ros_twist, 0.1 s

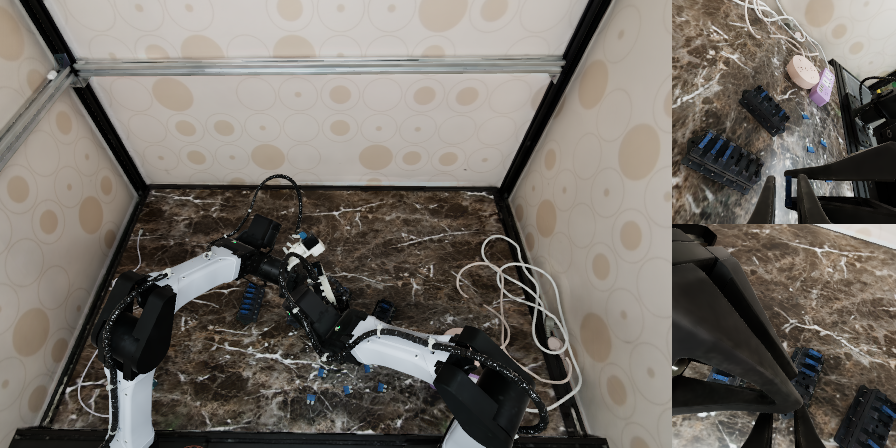R 316 -52 117, 75 6 -66, 19 -97 13, 16. L 338 -42 129, -21 -87 -44, -83 -9 55, 15. Camera -100 -74 929, 62 -1 -79, -2 -100 -1

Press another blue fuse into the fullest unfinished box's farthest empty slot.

right_twist: {linear: {x: 0.000, y: 0.000, z: 0.000}, angular: {x: 0.00, y: 0.00, z: 0.00}}
right_gripper: {position: 0.010}
left_twist: {linear: {x: -0.003, y: 0.000, z: -0.004}, angular: {x: 0.00, y: 0.00, z: 0.00}}
left_gripper: {position: 0.016}
